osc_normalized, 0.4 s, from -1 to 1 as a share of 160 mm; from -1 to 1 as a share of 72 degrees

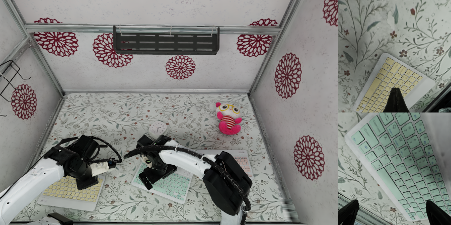R 195 -27 65, -9 11 -99, 62 -77 -14, 92. L 188 230 89, 12 -4 -99, -91 -40 -9, 0. Camera -112 -71 881, 63 -1 -77, 0 -100 1

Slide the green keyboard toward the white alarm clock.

[-0.384, -0.154, -0.024, -0.071, -0.014, -0.542, -0.99, 0.004, -0.001, -0.012, 0.000, 0.002, -0.001, 1.00]
